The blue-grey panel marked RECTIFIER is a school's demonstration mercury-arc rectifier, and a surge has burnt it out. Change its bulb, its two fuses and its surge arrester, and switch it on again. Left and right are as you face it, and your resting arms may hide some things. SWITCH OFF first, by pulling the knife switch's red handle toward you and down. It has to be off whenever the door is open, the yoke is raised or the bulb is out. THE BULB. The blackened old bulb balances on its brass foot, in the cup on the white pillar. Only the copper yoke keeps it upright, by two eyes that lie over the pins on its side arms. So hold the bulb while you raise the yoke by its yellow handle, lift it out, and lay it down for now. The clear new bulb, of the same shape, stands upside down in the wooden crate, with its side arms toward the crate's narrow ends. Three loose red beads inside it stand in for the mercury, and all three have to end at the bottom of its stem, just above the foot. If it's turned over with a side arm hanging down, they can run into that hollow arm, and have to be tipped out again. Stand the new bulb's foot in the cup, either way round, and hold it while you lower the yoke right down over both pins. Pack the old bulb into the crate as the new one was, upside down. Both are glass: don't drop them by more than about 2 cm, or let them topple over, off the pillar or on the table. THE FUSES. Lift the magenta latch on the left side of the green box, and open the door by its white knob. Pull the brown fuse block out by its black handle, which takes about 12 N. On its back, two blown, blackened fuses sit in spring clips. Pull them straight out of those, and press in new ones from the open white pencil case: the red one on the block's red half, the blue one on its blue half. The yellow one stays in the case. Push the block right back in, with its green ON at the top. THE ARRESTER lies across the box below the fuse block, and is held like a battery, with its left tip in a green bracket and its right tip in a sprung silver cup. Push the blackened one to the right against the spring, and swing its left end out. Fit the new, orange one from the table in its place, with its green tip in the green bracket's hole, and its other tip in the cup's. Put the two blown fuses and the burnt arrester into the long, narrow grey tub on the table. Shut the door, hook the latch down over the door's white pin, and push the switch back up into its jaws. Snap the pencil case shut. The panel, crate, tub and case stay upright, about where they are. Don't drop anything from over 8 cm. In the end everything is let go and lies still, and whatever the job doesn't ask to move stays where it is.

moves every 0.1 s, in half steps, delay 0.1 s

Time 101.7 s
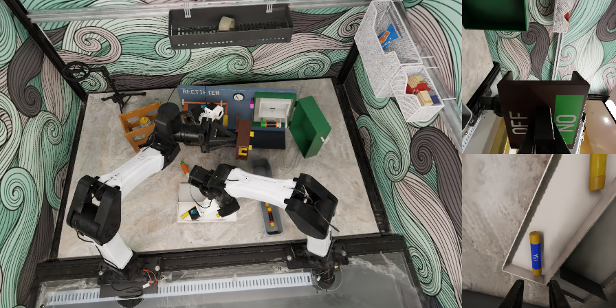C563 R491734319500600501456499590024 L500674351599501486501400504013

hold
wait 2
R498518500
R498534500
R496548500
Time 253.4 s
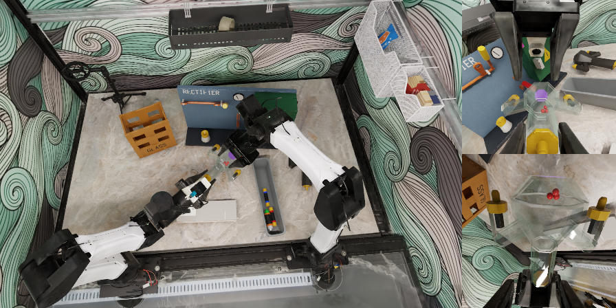C563 R491699344438578488565541436043 L481703336569511572563540434034

R501496486490500503500 L500500500
R503496488490500501500 L498504500
R503498490492500501500 L498504500
R502498494 L498504500
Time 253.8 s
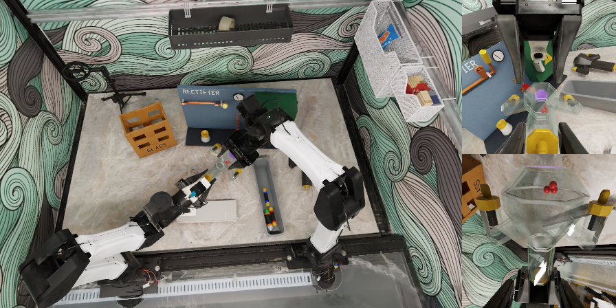C563 R490698343437576485564540435043 L481702335569509572563540434034

L500504502
L500504502
hold
hold
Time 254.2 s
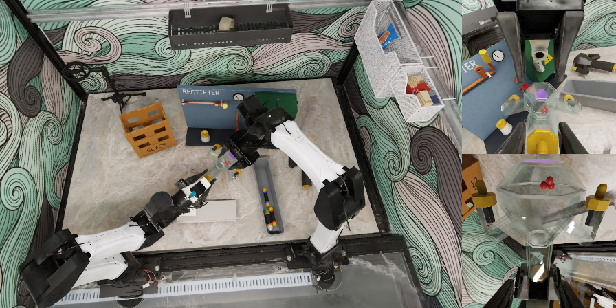C563 R491698342437576483564539434043 L481703335569509572563540434034

hold
R492512499502502498500
R482522495
R478530495504504496500
R476536494506504496500
R478532499508504497500
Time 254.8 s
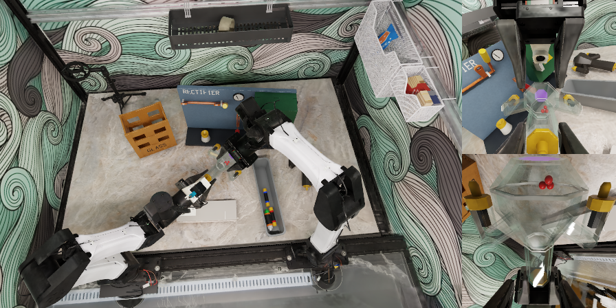C563 R489701342437576483563538432043 L481703335569510572563540434034

R480526503508504499500
R488516505508504499500
R488516503508502499500
R488518501508502497500
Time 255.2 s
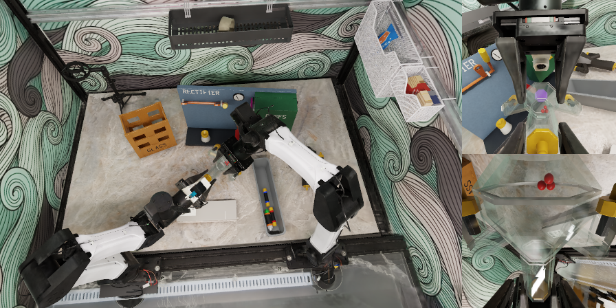C563 R486704341437576485562538432043 L481703335569510572563540433034

R488520499506500496500
R488520499506500496500
R488522501506500498500
R490526499
